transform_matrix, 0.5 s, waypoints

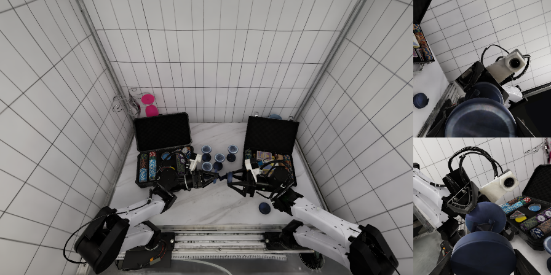R 182 -40 259, 15 99 -1, 93 -14 -34, 57. L 195 27 259, 14 -99 10, -34 4 94, 61. Camera -122 66 892, 64 -1 -77, -1 -100 0
right matrix: 0.334 0.930 0.151 0.182 -0.044 -0.145 0.988 -0.040 0.942 -0.337 -0.008 0.259; gripper: 0.057
left matrix: 0.929 -0.342 0.141 0.195 0.165 0.043 -0.985 0.027 0.331 0.939 0.097 0.259; gripper: 0.061

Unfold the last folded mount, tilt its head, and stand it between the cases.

right matrix: 0.346 0.924 0.160 0.183 -0.042 -0.155 0.987 -0.041 0.937 -0.348 -0.015 0.255; gripper: 0.017
left matrix: 0.936 -0.323 0.142 0.196 0.164 0.043 -0.986 0.045 0.312 0.945 0.093 0.257; gripper: 0.020
